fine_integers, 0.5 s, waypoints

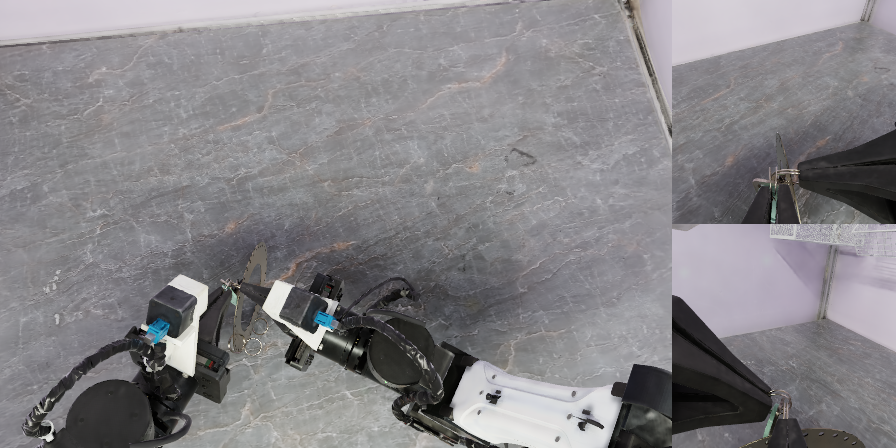R 253 85 173, 52 85 -1, 85 -52 6, 2. L 247 120 179, 81 -46 -36, -50 -87 -1, 3. Camera 127 3 741, 33 -3 -94, -11 -99 0
25324,8469,17337,-15932,-9618,-16346,170,24655,11965,17908,23018,-6189,15785,262

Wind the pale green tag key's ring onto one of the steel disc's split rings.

25103,8606,17141,-15950,-9575,-16222,0,24876,11849,17985,22786,-6126,16029,0
